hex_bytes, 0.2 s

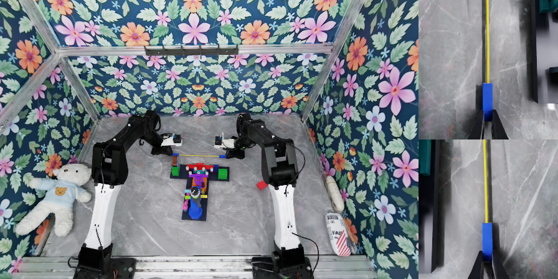R 77 868 588, -50 87 3, 6 0 100, 10. L -200 864 604, 49 87 -3, -7 0 -100, 10. Camera 883, -1 78 62, 100 1 0

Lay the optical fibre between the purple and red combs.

8647FC7297F88227FFFFF86E7FE72680F8127F4FF7
